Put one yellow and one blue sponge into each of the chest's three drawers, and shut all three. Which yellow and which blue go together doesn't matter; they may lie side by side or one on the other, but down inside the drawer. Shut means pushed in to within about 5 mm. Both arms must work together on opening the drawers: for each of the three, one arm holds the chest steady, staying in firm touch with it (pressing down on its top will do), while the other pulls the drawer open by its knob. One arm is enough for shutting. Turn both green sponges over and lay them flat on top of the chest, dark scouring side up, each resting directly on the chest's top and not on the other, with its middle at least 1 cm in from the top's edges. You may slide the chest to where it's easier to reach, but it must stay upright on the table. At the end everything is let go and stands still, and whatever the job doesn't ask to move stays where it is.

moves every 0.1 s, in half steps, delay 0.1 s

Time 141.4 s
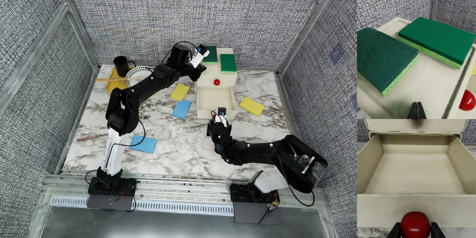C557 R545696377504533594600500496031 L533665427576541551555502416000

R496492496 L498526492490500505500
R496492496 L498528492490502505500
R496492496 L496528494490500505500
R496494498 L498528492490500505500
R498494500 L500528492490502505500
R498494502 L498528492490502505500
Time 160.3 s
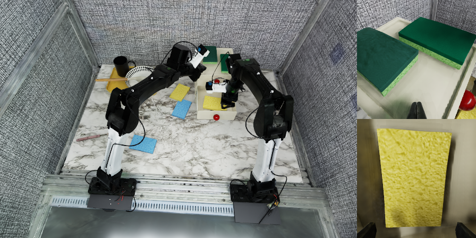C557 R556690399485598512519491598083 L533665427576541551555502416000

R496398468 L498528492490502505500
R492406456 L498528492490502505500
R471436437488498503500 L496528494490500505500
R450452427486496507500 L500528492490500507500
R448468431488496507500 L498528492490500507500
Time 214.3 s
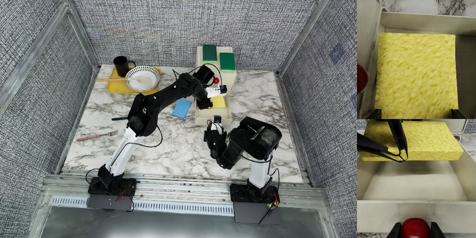C557 R544714380504531595600500495031 L541703404548585522513518403062

L506586506496502504490
L504586504496502506490
L502586502494502506490
L498586500494502506490
L498586500492502506490
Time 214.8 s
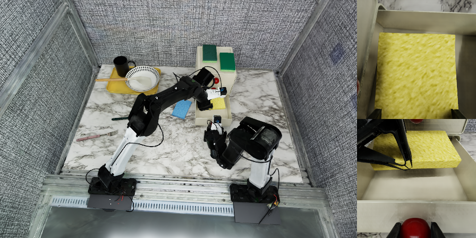C557 R544714380504531595600500495031 L542707405549584523513520403062

L498588498492502506490
L498580498494502506490
L498574498494502506490
L498568498492502506490
L498564498494500506490
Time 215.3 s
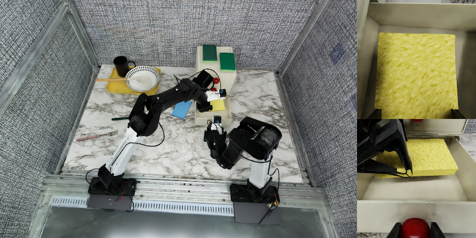C557 R544714380504531595600500496031 L542710405549584523512520403062

L498564498492500506490
L498562498494500506490
L496558496492500506490
L496538496496500504490
L498514498
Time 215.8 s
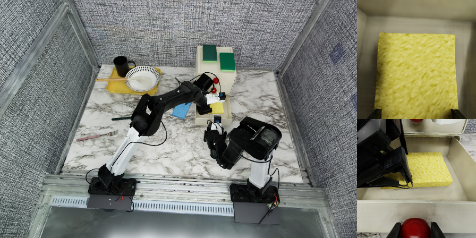C557 R544714380504531595600500496031 L541718404546586520512517402062

hold
L502492502
L500494500
L500494500
L498494500
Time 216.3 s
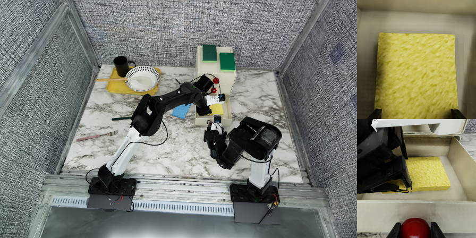C557 R544714380504531595600500496031 L541719405546586521512517402062

L500494500
L500494498
L500494500
L500494500
L498494500
L500494500500500500524
L500494500500500500524
L500494500500500500520
L498496496
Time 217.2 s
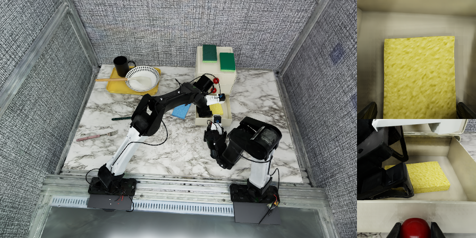C557 R544714380504531595600500496031 L542718405547586521512518402084

L498496498
L498496498
L498478496
L498458494
L500426494
L504396496
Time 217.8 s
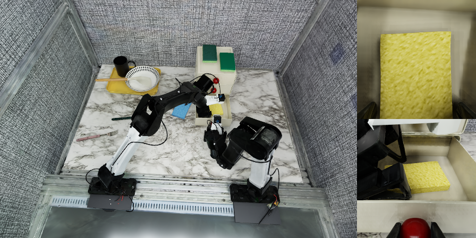C557 R544714380504531595600500496031 L540717404544588519512515402084

L500376496504498496500
L496368492504494494500
L478386491502484494500
L463408490498472492500
L450432495495460490500
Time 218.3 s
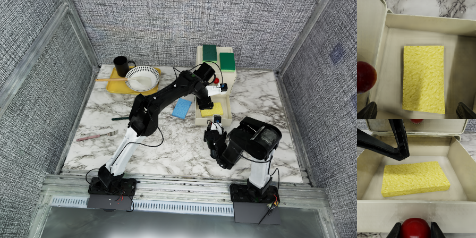C557 R544714380504531595600500496031 L539696403546586523516518403084

L442450497493450488500
L442464507495444484500
L443468519501440480500
L447472525505438476500
L451474527507438474500
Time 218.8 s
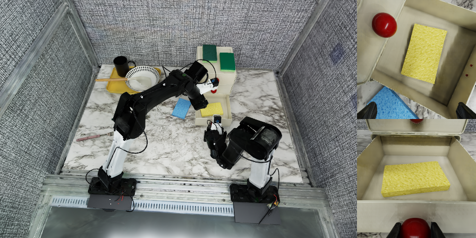C557 R544714380504531595600500496031 L526691399540586531544512411084

L456484530511438471500
L458494532513438471500
L456510532515438471500
L454518534517438471500
L454522532520442471500
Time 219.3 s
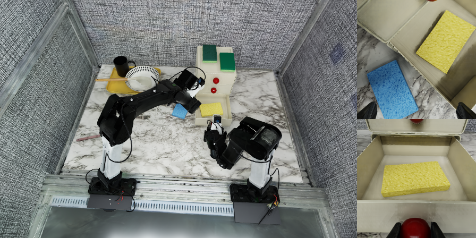C557 R544714380504531595600500496031 L514697398534583544572507431084

L458516534522446471500
L468504534523454473500
L476492533523460473500
L480486531521468475500
L481488527519472479500
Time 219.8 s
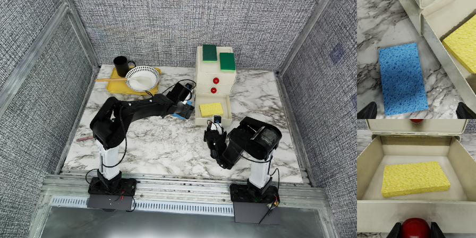C557 R544714380504531595600500496031 L506705398528578556587505450084

L483488525517476481500
L489486523515482483500
L489486521513484485500
L489484519513484487500
L487486517513484487500
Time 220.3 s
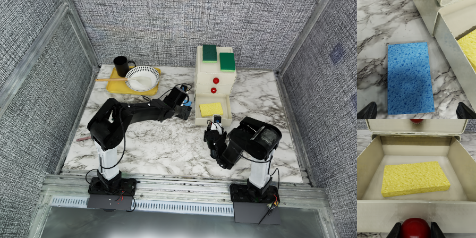C557 R544714380504531595600500496031 L504706399527574561590502457084

L485490515511484487500
L487490515511486487500
L493486516509488489500
L495482518510490491500
L497480518510492491500
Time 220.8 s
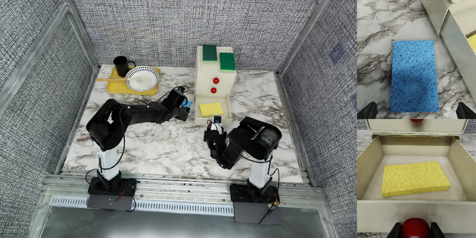C557 R544714380504531595600500496031 L502708398526573563592501461084

L499480516510492491500
L499480516510492491500
L497484512508494494500
L496492508506496496500
L498498504
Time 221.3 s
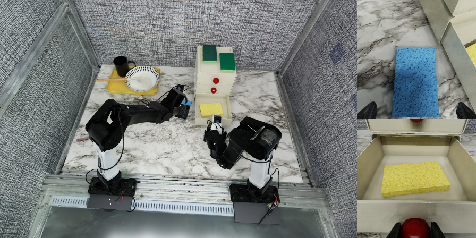C557 R544714380504531595600500496031 L502705400526570567593499464084

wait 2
L500504498
L500504498
L500504498
L500504498
L500504498
L500504498
hold
L502520506498502500509
L505538512498502500509
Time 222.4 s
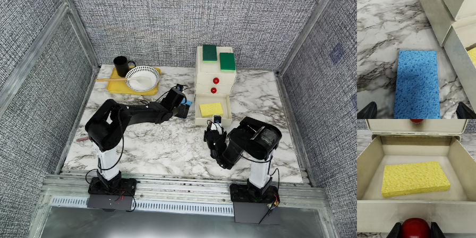C557 R544714380504531595600500496031 L501705401526569568594499465088

L507556520498502500505
L509574520
L509572514496504502500
L509558512498506502500
L511544513
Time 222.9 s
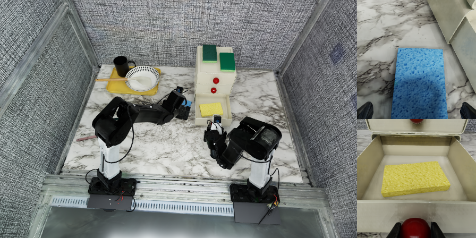C557 R544714380504531595600500496031 L502714403525569568594499466092

L511538513
L509540510
L508532506
L506530506
L506532506
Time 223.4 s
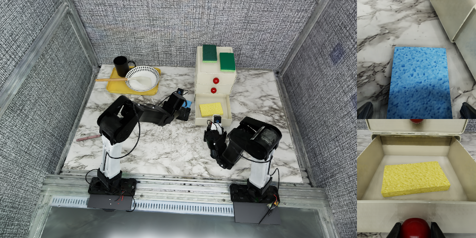C557 R544714380504531595600500496031 L503717405526568568594499465092

L506536508
L506540506496504502500
L506534506
L506524506
L506518504
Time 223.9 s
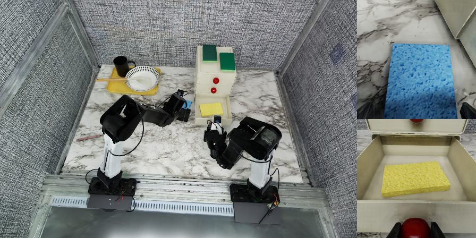C557 R544714380504531595600500496031 L503720406526569568594499465092

L506516504
L506516504
L506516502
L504508504
L504500504
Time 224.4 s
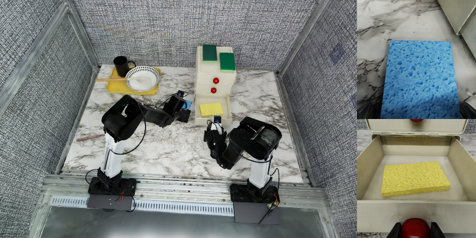C557 R544714380504531595600500496031 L503722406527569567593499464092

hold
hold
hold
hold
L500500500500500500460
L500500500500500500460
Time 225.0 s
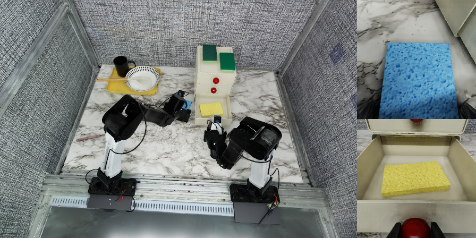C557 R544714380504531595600500496031 L503722406527569567593499463074

L500500500500500500460
L500500500500498500460
L500500500500498500460
L500500500500498500460
L498486494
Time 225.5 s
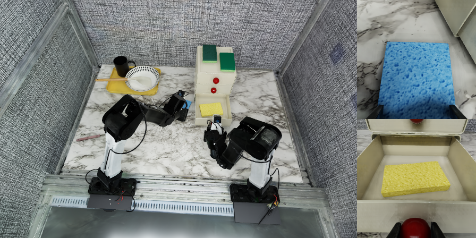C557 R544714380504531595600500496031 L503722406527570566593499463062

L495470490
L493438486496504502490
L493406480492508504490
L497372482486516507490
L499352488482526509490
L499360480477534511490
L494382460469542516490
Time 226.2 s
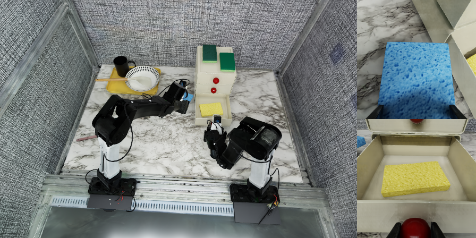C557 R544714380504531595600500496031 L505700408531573561590499456062

L503414440465548518490
L512430429463552516490
L528446428465556512490
L540464432466556510490
L553494433467558512490
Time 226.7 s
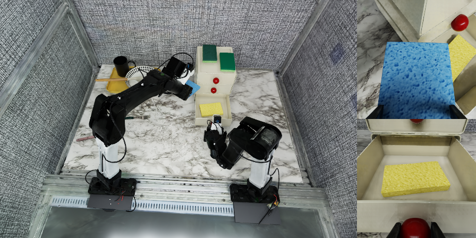C557 R544714380504531595600500496031 L511679405543580542574496433062

L559512433469558512490
L571520434474558507490
L581520434478560505490
L563516443484546503490
L560526457492540502490
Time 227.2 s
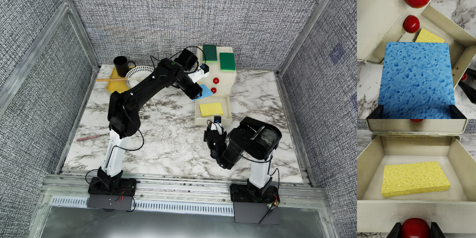C557 R544714380504531595600500496031 L526681399549585518548490413062

L556538467496534502490
L561538481502530502490
L564550493506526502490
L562556499512520503490
L554548505514516501490
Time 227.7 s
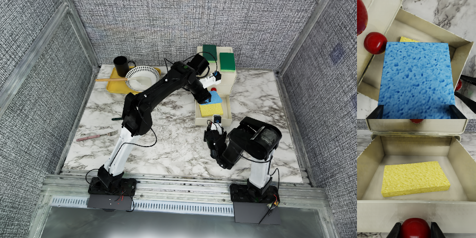C557 R544714380504531595600500496031 L536690398550586512536493407062

L545554514516510499490
L535554520514506497490
L523544519512504497490
L515552513506504500490
L508554508
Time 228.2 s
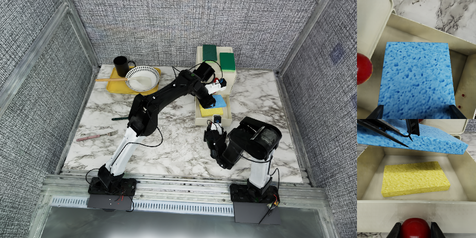C557 R544714380504531595600500496031 L542699402551585517532499405062

L506554506
L506540500
L504536500
L502532500
L502532498
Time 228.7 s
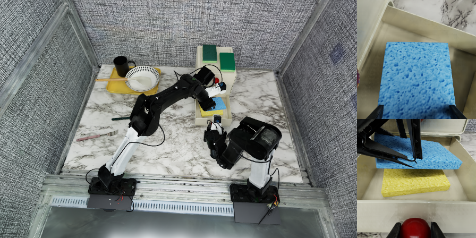C557 R544714380504531595600500496031 L543705403551584517531500405062

L500534498
L498536498
L498536498
L498536498
L496530498
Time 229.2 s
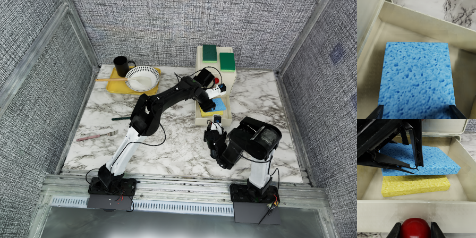C557 R544714380504531595600500496031 L544709403551584517531500405062

L496524496
L496520496
L494518494
L494518494
L494518494
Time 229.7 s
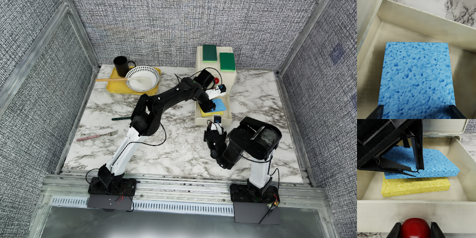C557 R544714380504531595600500496031 L544710403551584517531500405062

L496512496
L496508498
L498506498
L498506496
L500502498
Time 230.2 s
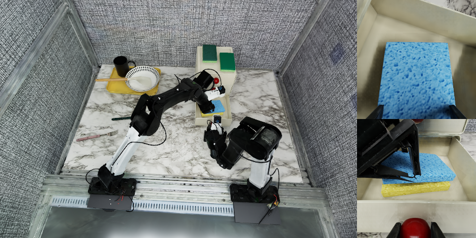C557 R544714380504531595600500496031 L543712403550585516531500405062

hold
L502496498
hold
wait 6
L502498498500500500523
L500498500500500500523
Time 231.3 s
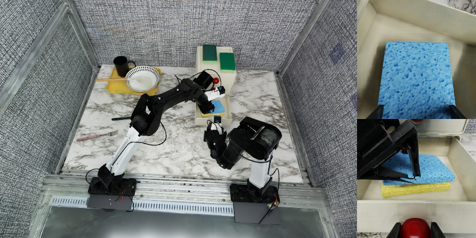C557 R544714380504531595600500496031 L543712403550585516531500405064

L500498500500500500520
L500498500
L502498500
L502498500
L502476496
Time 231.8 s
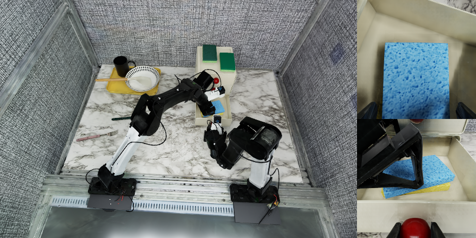C557 R544714380504531595600500496031 L543712403550585516531500405083

L502454492
L499428486
L497408482
L495410480
L477402485504494496500
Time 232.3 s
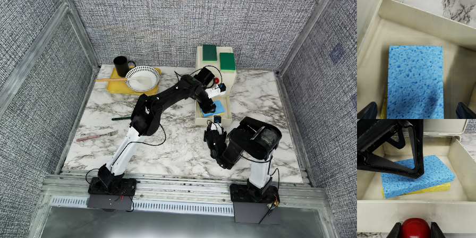C557 R544714380504531595600500496031 L542704402550585515531499405083

L457400488504490494500
L456408492504490494500
L444410499507486490500
L428422506507482490500
L414432505505480490500
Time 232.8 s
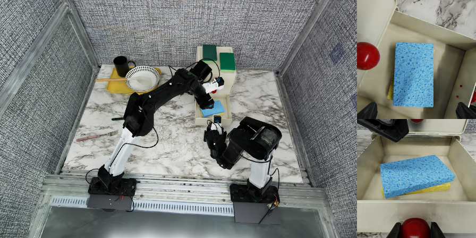C557 R544714380504531595600500496031 L534694399549585517534499406083

L441432513509482487500
R501500514 L444432509513482483500
R501500528 L440436499513482483500
R502498540 L423440492513482485500
R500498536 L440436503513484485500
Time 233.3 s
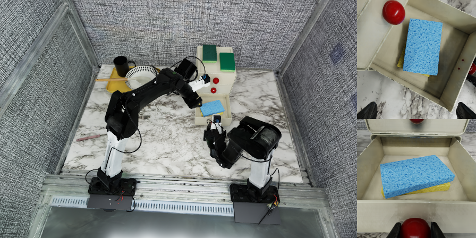C557 R544714382505531595600500495031 L519689398550584522544498410083

R500500544 L440436503515482483500
R503498554 L438444495515482485500
R502498568 L423454482511480487500
R501498554 L439452491513482487500
R503498556 L440450493515480485500
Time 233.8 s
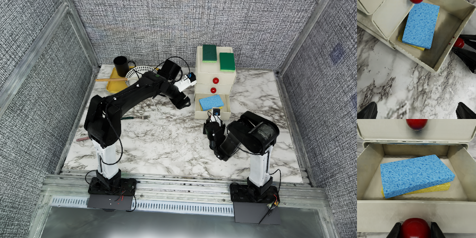C557 R544714392505532595600500495031 L505683395551581531553499415083

R505500560 L435454489515480487500
R504498572 L421460480513478487500
R503500558 L435460487513480489500
R503500554 L435458489513480489500
R505500554 L433462485513478489500
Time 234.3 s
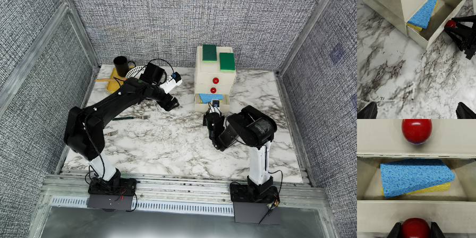C557 R545714403505532595600500495031 L493679391551577539561500421083

R503500562 L419470478512476491500
R503500550 L433470484512480491500
R502500544 L435466483514480491500
R506500540 L431472480512478491500
R504500546 L416478472512476491500
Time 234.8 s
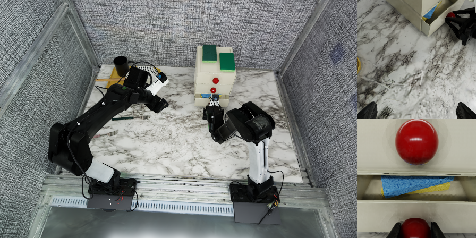C557 R545714413505532595600500495031 L477675386548573549571500430083

R504500538 L433476480510480493500
R504500532 L437476475510480493500
R504500530 L434482467508480494500
R504500532 L422492456506476494500
R503500528 L436490463506480494500
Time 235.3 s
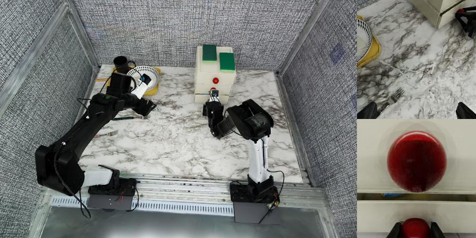C557 R545714418505532595600500495031 L464672382543569558579501439083

R503500518 L448492465506484494500
R503500512 L456498468504486494500
R502500508 L458504466502486494500
R502500508 L464502470504486496500
R502500508 L473500475504490496500
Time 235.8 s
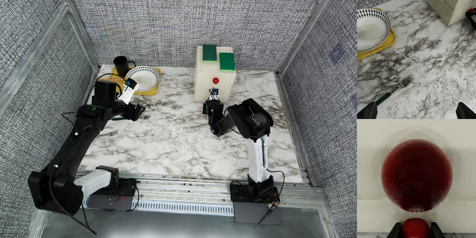C557 R546714419505532595600500495031 L454670376539566564585501447083

R502500506 L477502479502490496500
R500500504 L479504483502492496500
L481504483502492496500
L483504483502492498500
L483504483502492498500
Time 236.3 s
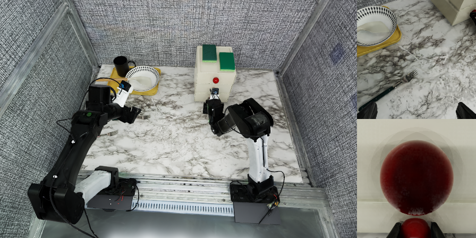C557 R546714420504532595600500496031 L451670374537565567587501451083

L483504483502492498500
L485506487502494498500
L491504490
L496504494
L498504494
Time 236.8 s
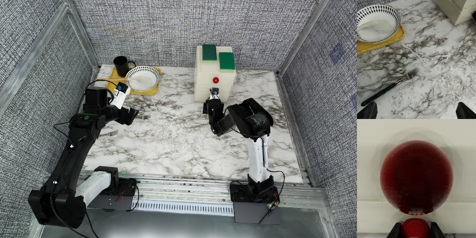C557 R546714420503532595600500496031 L449670372536564568588500453083

L498504494
L496504494
L498502496
hold
hold
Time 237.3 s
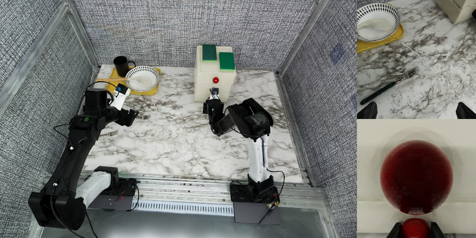C557 R546714420503532595600500496031 L449671371536564568588500453083

L498498504
L500496504
L500496504
L500496504
hold
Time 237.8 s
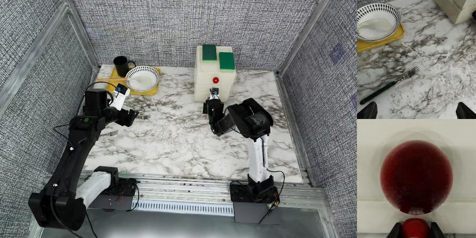C557 R546714420503532595600500496031 L449670371536564568589500454083

hold
hold
hold
R502500500502502500540
R502500500502502500540
R502500500500502500540
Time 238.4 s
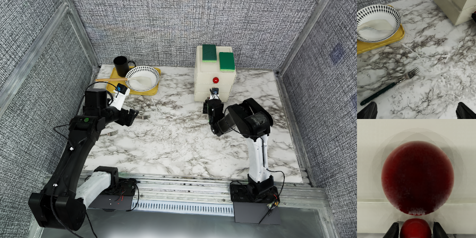C557 R545713421502531595600501498070 L449670371536564568589500454083

R508506496498504498525
R508506496498504496520
R508506496498504496509
R510506495
R508506496
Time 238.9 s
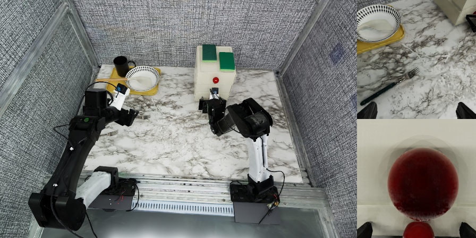C557 R545713421503531595600501497092 L449670371536564568589500454083

R506506496
R503506476
R502506458
R503490440496498498500
R501456438
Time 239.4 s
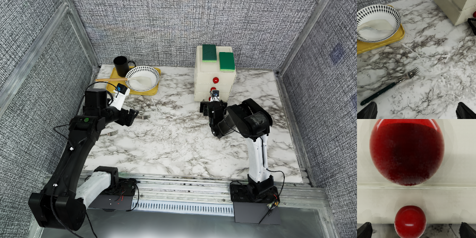C557 R547719415505536593600497496092 L448670371536564568589500454083

R511406439504498506500
R523384439502498506500
R536386432502498504500
R546404425
R545438434498498500500
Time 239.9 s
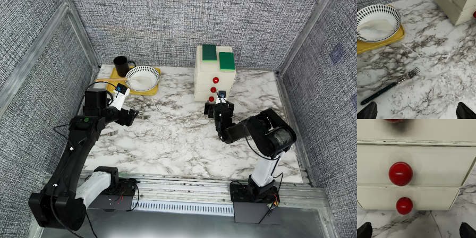C557 R551696402503530595600501497092 L448670372536564568589500454083

R541460444496500498500
R526486467
R511502479494498498500
R505508490494496498500
R504508492
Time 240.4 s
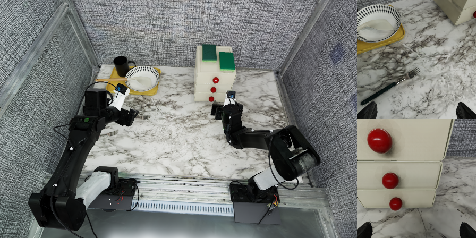C557 R556691396504530595600501495092 L448670372536564568589500454083

R502504494
R500500494
R500498494
R500494496
R502496498
